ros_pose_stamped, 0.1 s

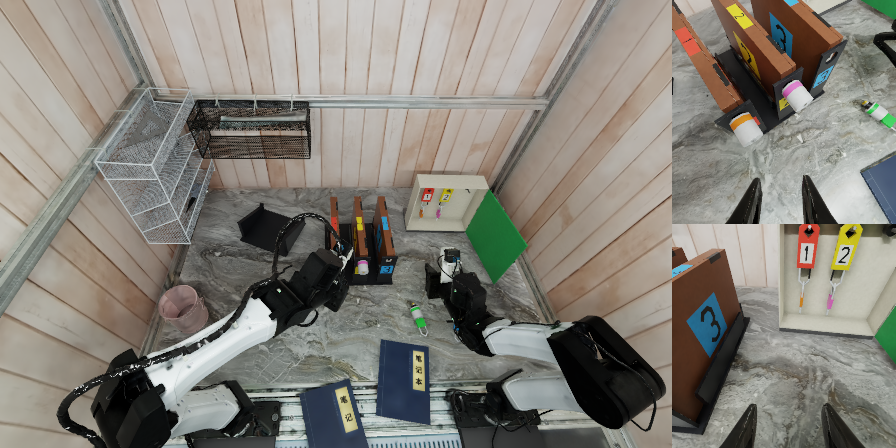R 341 -220 113, 94 6 -34, 7 -100 2, 47. L 263 63 192, 59 -41 -70, -57 -82 0, 28. Camera -106 90 878, 62 -3 -78, -4 -100 1
right_pose: {position: {x: 0.3411, y: -0.2204, z: 0.1127}, orientation: {x: -0.817, y: -0.032, z: -0.576, w: 0.011}}
right_gripper: {position: 0.0467}
left_pose: {position: {x: 0.2626, y: 0.0634, z: 0.1919}, orientation: {x: 0.879, y: -0.277, z: 0.370, w: 0.116}}
left_gripper: {position: 0.0280}

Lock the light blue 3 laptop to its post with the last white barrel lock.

right_pose: {position: {x: 0.3043, y: -0.2196, z: 0.0934}, orientation: {x: -0.846, y: -0.035, z: -0.532, w: 0.005}}
right_gripper: {position: 0.0472}
left_gripper: {position: 0.0284}
